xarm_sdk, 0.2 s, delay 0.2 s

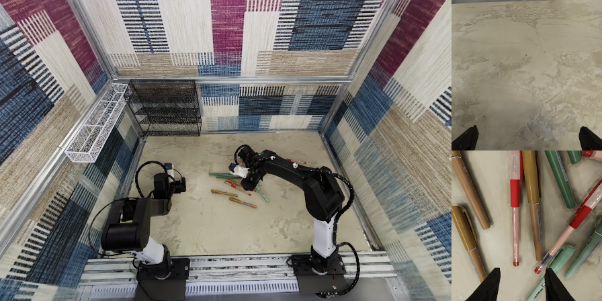R 331 -54 67, 10 15 -98, 85 -52 1, 42. L 381 313 56, 83 0 -55, -1 -100 -2, 93. Camera -119 58 888, 63 -1 -78, -3 -100 -1
right.set_servo_cartesian([330.8, -54.0, 67.1, 179.5, -10.3, 58.5])
right.set_gripper_position(384)
left.set_servo_cartesian([380.6, 313.5, 56.1, -177.8, -56.3, -2.3])
left.set_gripper_position(850)

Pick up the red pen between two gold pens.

right.set_servo_cartesian([325.7, -56.0, 65.0, 180.4, -9.1, 58.3])
left.set_servo_cartesian([380.6, 313.5, 56.2, -177.8, -56.3, -2.3])
